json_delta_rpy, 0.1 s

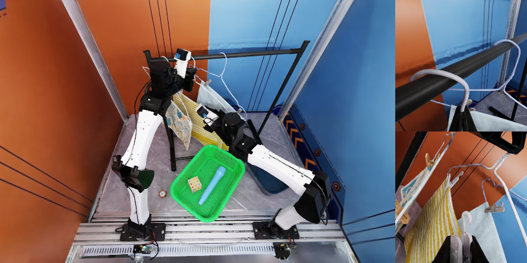R 401 15 392, 88 48 0, 38 -68 63, 21. L 493 64 523, 80 -60 0, -60 -80 -6, 3. Camera -129 54 877, 64 -1 -77, -1 -100 0

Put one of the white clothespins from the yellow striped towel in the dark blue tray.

{"right": {"position": {"x": -7.9, "y": -8.2, "z": 0.4}, "rotation": {"roll": 0.4, "pitch": 1.5, "yaw": -1.6}, "grip": 0.10}, "left": {"rotation": {"roll": 0.0, "pitch": 0.0, "yaw": -0.3}, "grip": 0.00}}
